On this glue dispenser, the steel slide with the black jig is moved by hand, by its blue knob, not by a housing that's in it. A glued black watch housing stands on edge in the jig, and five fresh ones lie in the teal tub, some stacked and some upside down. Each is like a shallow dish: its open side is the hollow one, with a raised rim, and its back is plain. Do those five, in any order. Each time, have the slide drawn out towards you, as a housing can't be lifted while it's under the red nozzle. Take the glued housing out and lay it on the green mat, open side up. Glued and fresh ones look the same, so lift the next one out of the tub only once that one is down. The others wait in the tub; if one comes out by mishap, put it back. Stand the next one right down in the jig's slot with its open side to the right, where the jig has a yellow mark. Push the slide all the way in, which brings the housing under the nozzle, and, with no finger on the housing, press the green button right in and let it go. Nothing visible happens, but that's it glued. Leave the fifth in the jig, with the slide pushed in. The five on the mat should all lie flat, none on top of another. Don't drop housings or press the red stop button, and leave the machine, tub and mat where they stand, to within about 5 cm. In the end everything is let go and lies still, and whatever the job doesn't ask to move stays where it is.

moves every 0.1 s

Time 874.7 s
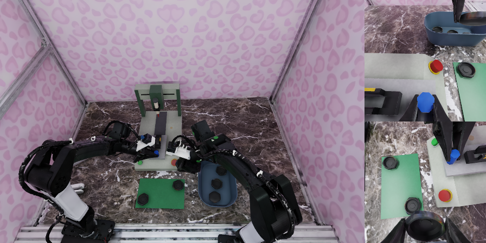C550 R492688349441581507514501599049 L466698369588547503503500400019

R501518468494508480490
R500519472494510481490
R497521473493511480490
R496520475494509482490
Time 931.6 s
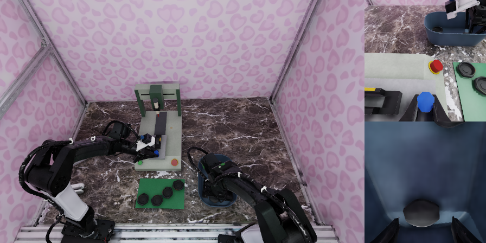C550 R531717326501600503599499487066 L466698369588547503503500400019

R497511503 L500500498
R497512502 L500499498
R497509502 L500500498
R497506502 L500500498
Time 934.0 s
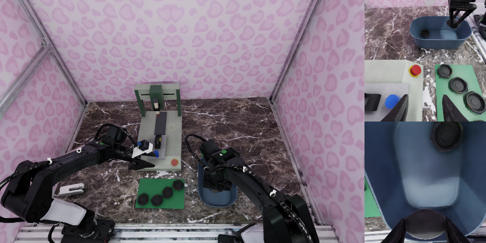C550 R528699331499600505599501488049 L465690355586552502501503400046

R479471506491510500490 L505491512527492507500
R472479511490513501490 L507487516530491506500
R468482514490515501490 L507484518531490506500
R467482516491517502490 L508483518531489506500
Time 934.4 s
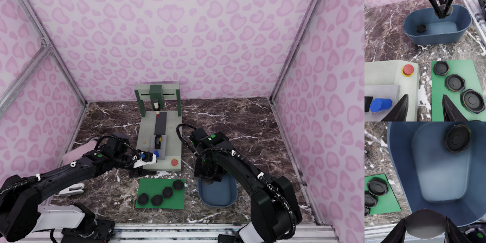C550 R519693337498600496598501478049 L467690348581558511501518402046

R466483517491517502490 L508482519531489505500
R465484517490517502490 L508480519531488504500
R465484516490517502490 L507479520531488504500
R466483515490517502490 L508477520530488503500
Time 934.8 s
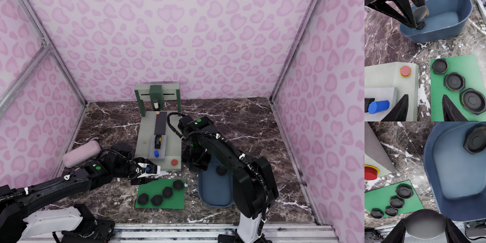C550 R507689346494599490593502464049 L469691342575562522499534406046

R478487505492513501490 L511474518533487503500
R490491496493509499490 L513473515535486503500
R499494490495505498490 L516471514537485503500
R500495491496503498490 L516469518537483503500
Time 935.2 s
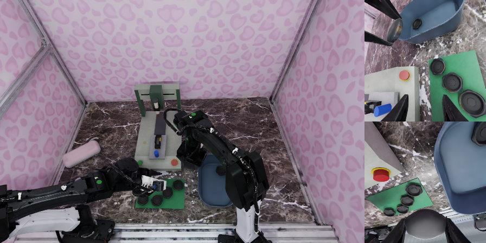C550 R503688347493599486590500456049 L473691335569563535494554416046

R498495495498502499490 L518467521538482501500
R498495496 L520467522537481500500
R498496497 L524467523537481500500
R499499498 L527464522537482499500
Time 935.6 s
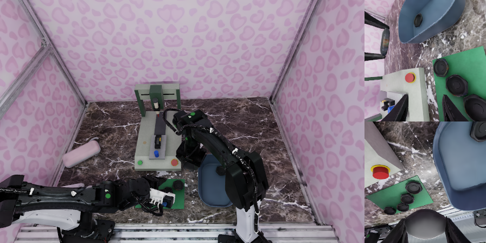C550 R503687346493599485589499455049 L478694331560559554488573433046

L532459522537483497500
L536452521537484494500
L539451520537484493500
L538453517536485493500
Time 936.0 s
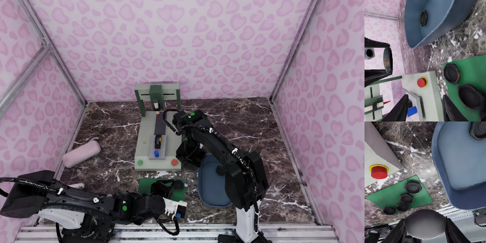C550 R503687346493598484589499455049 L486694331553547571481588456046

L538457521533485493500
L537460526529486492500
L527460525522487490500
L521462528516489488500
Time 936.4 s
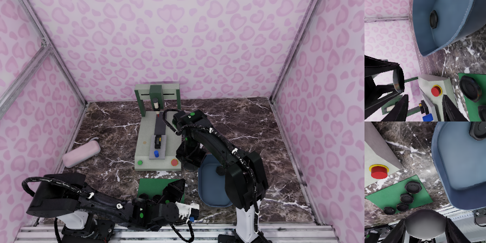C550 R503687346493598484589499455049 L495693333549533581477594475046

L516464529511490487500
L516469531509491488500
L513472526507491489500
L513474522506493489500
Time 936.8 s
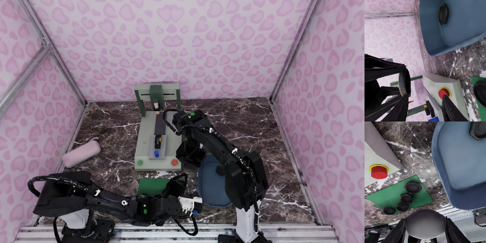C550 R503687346493598484589499455049 L497691338547529583479595478046

L514475520506494489500
L514477521506494489500
L514478521505494489500
L514477520505495489500
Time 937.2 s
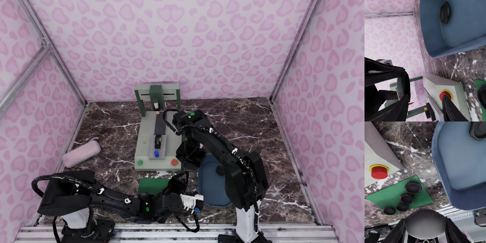C550 R503687346493599484589499455049 L498692340547529584479595478046

L514476520505495489500
L513474520506494489500
L512473518506494488500
L512472516506494488500
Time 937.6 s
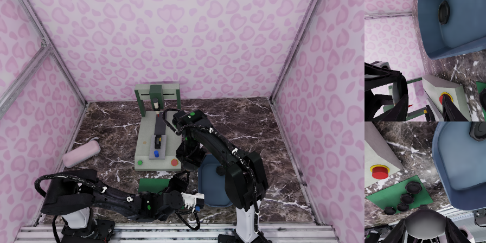C550 R503687346493599484589499455049 L499693342547530583478595478046

L511471515506494488500
L510471515506494488500
L510471514506494487500
L510471514506494487500
L510471513506494487500
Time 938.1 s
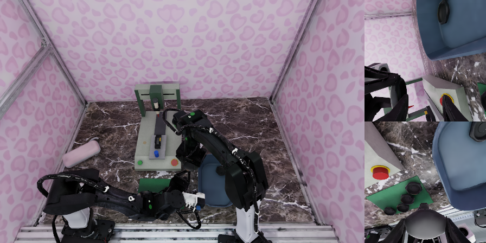C550 R503687347493599485589499455049 L500694343546530584477595479046

L508470511505494486500
R500500498 L507470509504495485500
R500501496 L507470507503496485500
R500502495 L508472505503497485500
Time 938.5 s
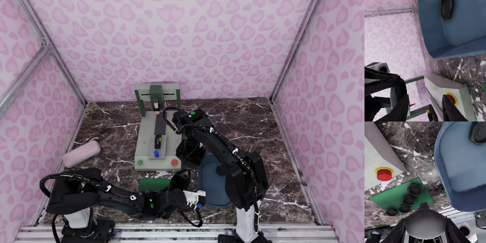C550 R503686348493599487589500455049 L500693344544528585477595480046

R500503494497500500490 L508473504503498486500
R501503493497500500490 L508474503502498486500
R501504493496500500490 L508475502502499486500
R501505492496500499490 L508476502502499487500
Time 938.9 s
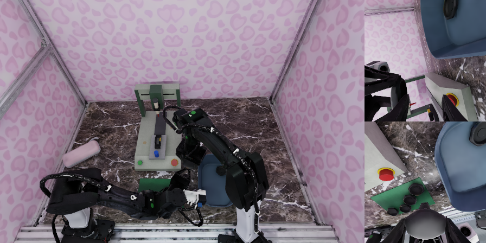C550 R503685348492599488589501454049 L500692345543527586479596481045

R501506492496499499490 L507478501502499487500
R500507492496499499490 L507480501501499489500
R501509491495499499490 L507481501501500489500
R501510491495499499490 L506483500501500491500
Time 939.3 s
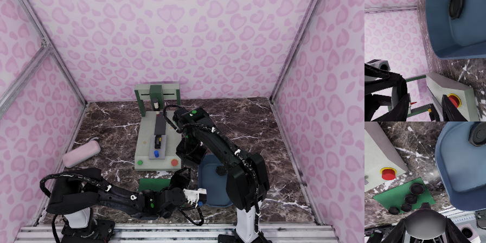C550 R503684349492599489589502454049 L500690345543525587481596482045

R500511491494499499490 L506484500501500491500
R500512491494499498490 L506485500501500491500
R500512491494499498490 L506485500501500492500
R500513491494499498490 L505486500501500492500
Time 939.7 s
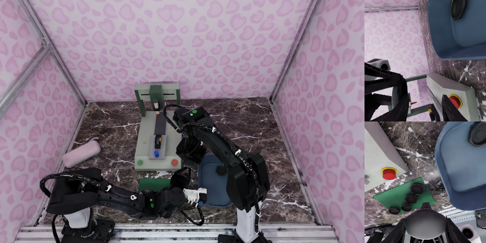C550 R503683349492599490589503454049 L500690345543524587483597482045

R500514491494499498490 L505487500500500493500
R500514491494499498490 L505487500500501493500
R500509493494499498490 L502496498500501493500
R500504495494499498490 L498505496500501493500
R500505494494499498490 L494505489500501493500
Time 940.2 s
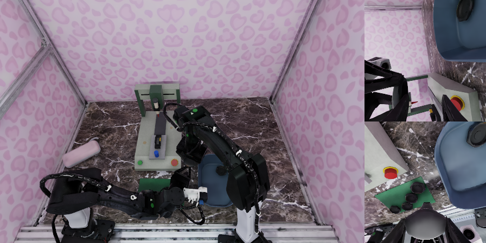C550 R503681349491599490589503454049 L501688346544521588488598483045

R500510494493499498490 L489509481500501497500
R500515493493499498490 L484513475
R501516494494499497490 L482512471498502503500
R502515498496499497490 L482506475498502504500
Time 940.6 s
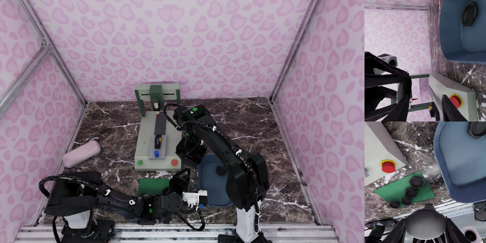C550 R502680346490598485589502454049 L500685340544517588494599484045

R502515501498499497490 L482503481498502505500
R502515502499499496490 L482504487498501506500
R503510501499499497490 L486523491498503515500
R503502501 L489547491497505525500
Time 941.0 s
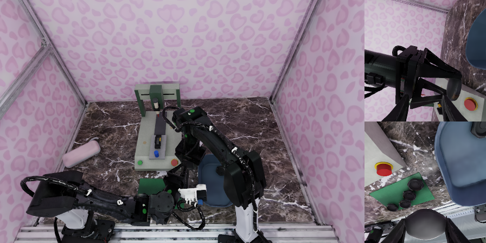C550 R502684347492598483589500454049 L499669339543507590516598485045

R503499501 L491556491497506529500
R503499501 L492555491497507530500
R503499500 L492552491497507529500
R502498500 L491552492497507529500
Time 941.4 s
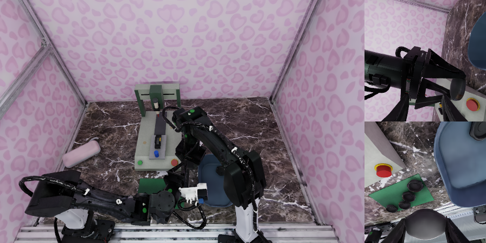C550 R502685347493598483589499455049 L499667339543507590516598485045

R502498500 L491555491497507529500
R501498500 L491559491497507530500
R501498500 L492562491497507530500
R501498500 L492562491497507530500
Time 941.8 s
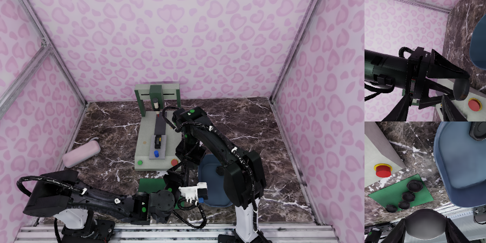C550 R502685347493598483589499455049 L499666339543507590516598485045

R501498500 L492562491497507529500
R500498499 L492562491497507529500
R500498499 L491560492497507528500
R500498499 L491556492498506527500
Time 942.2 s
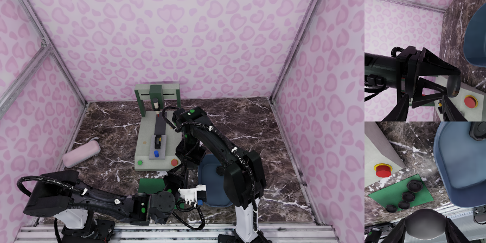C550 R502685347493598483589499455049 L499671338544511589509598484045

R500498499 L492547494499504524500
L494535496499502520500
R500498499 L494523499500501515500
L494515500500500511500
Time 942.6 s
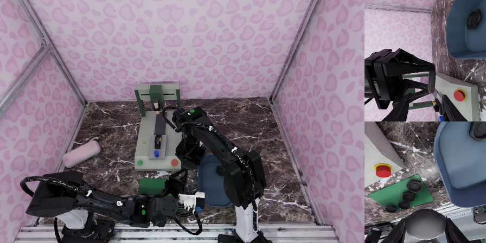C550 R502685347493598483589499455049 L498679337546518587496598482045

L494510501500500508500
L495507501500499506500
L497504501500499504500
L498501501
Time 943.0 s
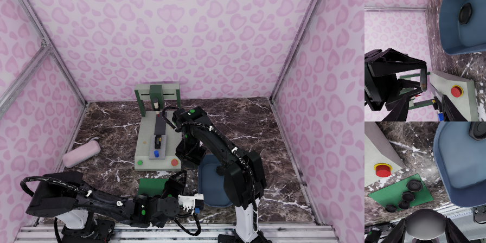C550 R502684347493598483589499455049 L497682337545521587489598482045

L499498501
L500497501
L500496501
L500496501
L500496501
L500496501
L500496501
L500496501
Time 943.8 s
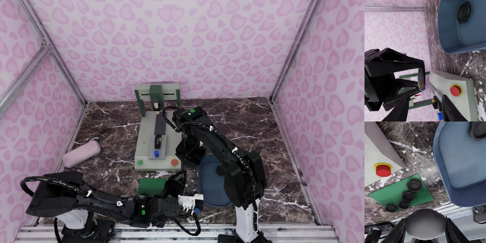C550 R502684347493598483589499455049 L497682337544521587488598482045

L500496501
L504495506501500498511
L507494511501500498511
L510495515501501499506
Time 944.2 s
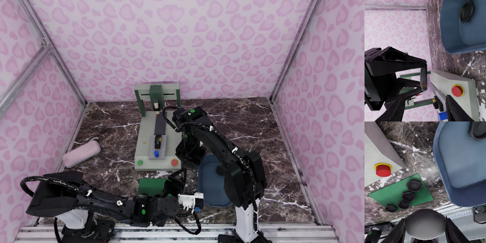C550 R502684347493598483589499455049 L497681338543520588490598482055

L512498517
L512502510
L513505507500504501500
L513505505500504501500
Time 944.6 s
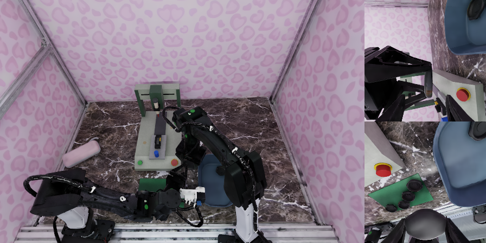C550 R502684347493598483589499455049 L498680343543520588491598483055

L513505507500504501500
L511504505500503501500
L510503505500503501500
L511504505500503500500
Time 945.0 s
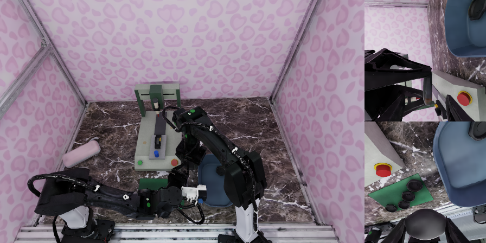C550 R502684347493598483589499455049 L499681345542520588491598483055

L511504507500503500500
L511505507500504501500
L510504504500504501500
L509502501500504501500
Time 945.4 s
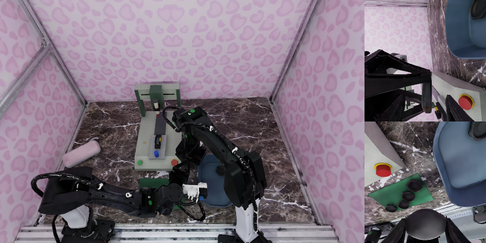C550 R502684347493598483589499455049 L500682347543520588491598482055

L508502499500504501500
L508502499500503501500
L507502499500503501500
L507502499500503501500
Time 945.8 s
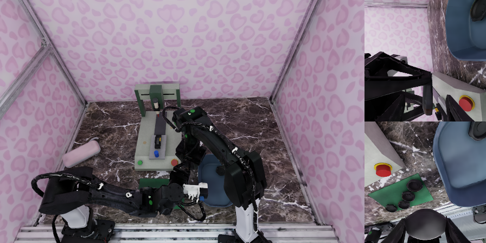C550 R502684347493598483589499455049 L501682347543520588491598482055

L506503500
L504502500
L502501501
hold
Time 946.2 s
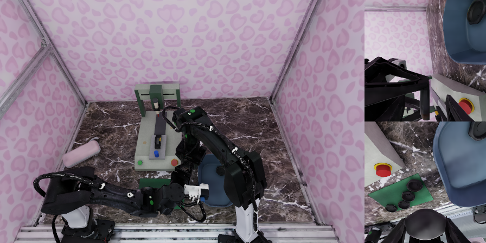C550 R502684347493598483589499455049 L502683346545520587489598483055

hold
hold
hold
L499500500500500500460
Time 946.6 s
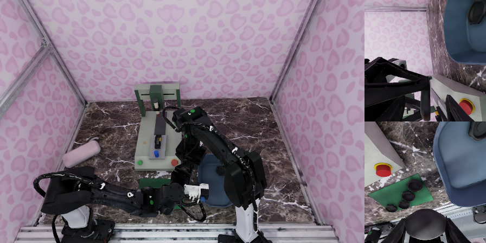C550 R502684347493598483589499455049 L502682347545520587489598483046

L500500500500500500460
L500500500500500500469
L500500500500500500489
L499500500500500500495
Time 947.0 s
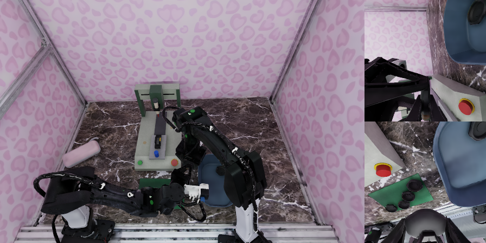C550 R502684347493598483589499455049 L502683347545520587489598483010

hold
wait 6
R500500501500500500520
R500500501500500500520
R500500500500500500514
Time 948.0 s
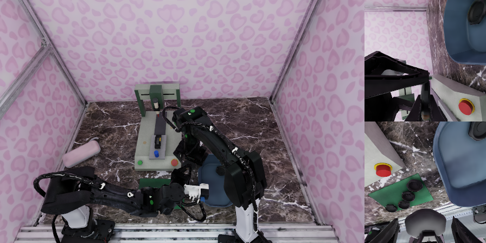C550 R502684347493598483589499455067 L502683347545520587489598483010

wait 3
L494497489
L489495479
R505501511502498500500 L481492475497496497490
R510501522504495500500 L475489475495493494490
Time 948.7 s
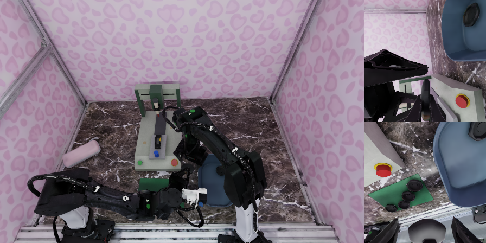C550 R503684348492598484590500456067 L500681341547521586491598482010

R512502526510489500500 L472491491492486490490
R512506527514484499500 L469497505490482488490
R510510523516480498500 L470501513488480487490
R509508521519478499500 L473498515488480485490
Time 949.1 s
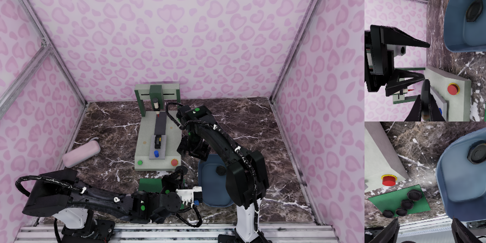C550 R506686354493600493594504467067 L494680340538525589504596471010

R508503522522477500500 L474491517488479483490
R508500524524477500500 L473489517488479482490
R507500527524477500500 L473491516488479482490
R507502528524477500500 L472493516488479483490
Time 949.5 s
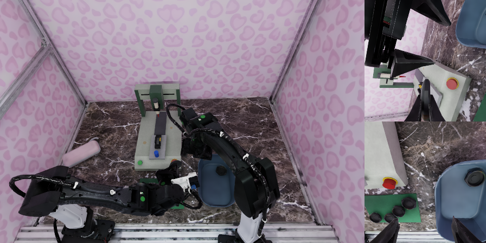C550 R509687357492599509599509489067 L488678346526531591527588462010

R505503530524477500500 L473495515488480484490
R505502529524477501500 L474495515487480484490
R502500530525477502500 L476495515487481484490
R501498530525477503500 L477495514487481483490
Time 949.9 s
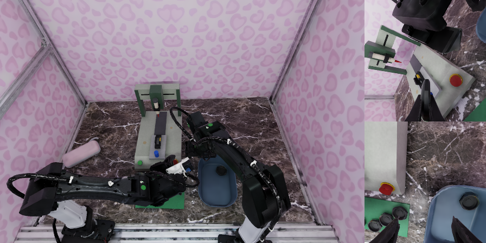C550 R512690361487596525599510512067 L482677352514539591549577459010

R497497530525476504500 L478497514487482484490
R494496530525476506500 L479499514486482484490
R491495529524475508500 L480499514486482484490
R488494528524475509500 L482500514486483484490
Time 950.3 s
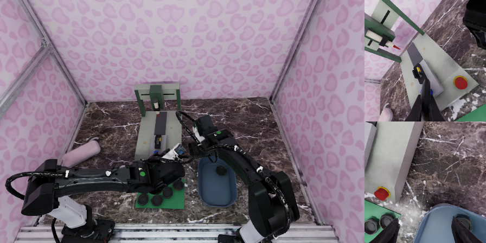C550 R514692367477590537594510533067 L477676358506549587569561461010

R485492527524475511500 L483502514486483485490
R483491526524474512500 L484504514486483486490
R480489525523474514500 L486504515485483486490
R479488524523474515500 L487507515485483486490
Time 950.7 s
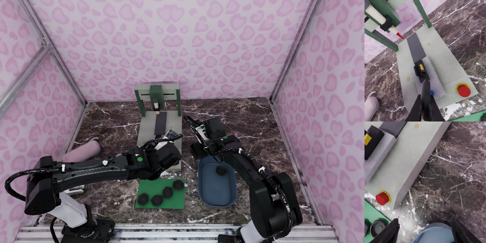C550 R512693373460580544584512554067 L473675365501559581585542468010

R476488521522474516500 L487509515485483487490
R474492519520474517500 L487510514484484487490
R473495517518473517500 L489509514484484487490
R472498515516473518500 L489508514484484487490
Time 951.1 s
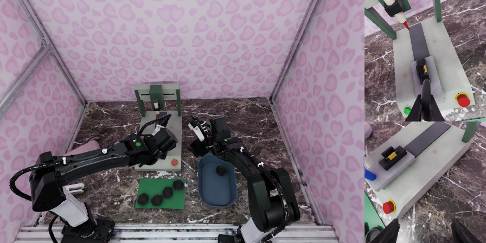C550 R507691378440566544568514572067 L469676372499569572595523480010

R473498512516473518500 L490509513484484487490
R472496511516474519500 L489510513484484487490
R473494510516474520500 L490513516485486489490
R474492510516474520500 L492515520487487490490
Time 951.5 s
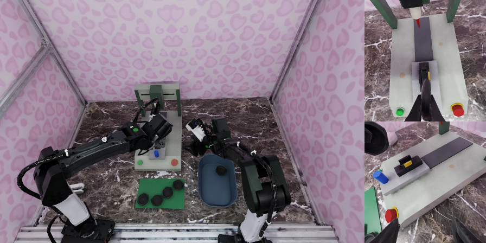C550 R500694381422552534549517586067 L466677380499578563600506494010

R480489509514480515500 L495514512490492494490
R481485510515481515500 L498515510493496498490
R482484509515481515500 L500513510495499500490
R484488509513483514500 L502511511497500501490
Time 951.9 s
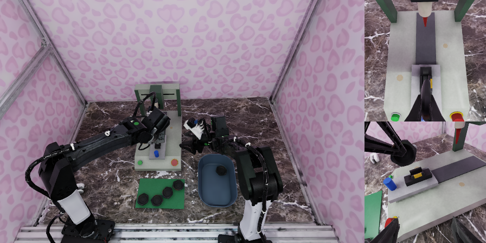C550 R495693384411539524532515594067 L465681384500581558600501500010

R486494507512483514500 L502507508
R486494505511483514500 L501502504
R487494506511483514500
R491494504510487511500
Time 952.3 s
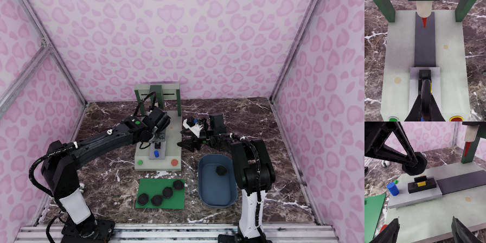C550 R491693386405528515518512598067 L465683386500582557600500500010

R492494502509488510500
R492495502509488510500
R491497504509487510500
R491500504508487510500 L498503499498500503490
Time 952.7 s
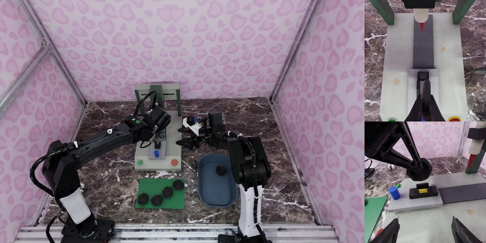C550 R488691387402520507509508599067 L466682386501581558600500499010

R493500501507489509500 L497504498498500503490
R495500499506492507500 L497503498
R497499497505494505500 L497501498
R498500498503495504500 L498500499
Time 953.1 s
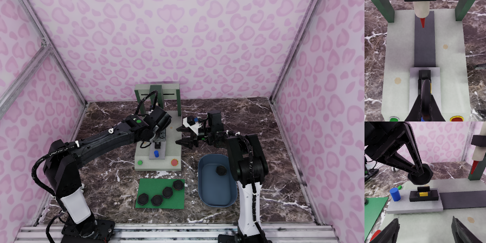C550 R487691388401515503504504600067 L466683386499583556600502499010

R499502499502496503500
R499502499502497503500
R499503499502498502500
R499502499
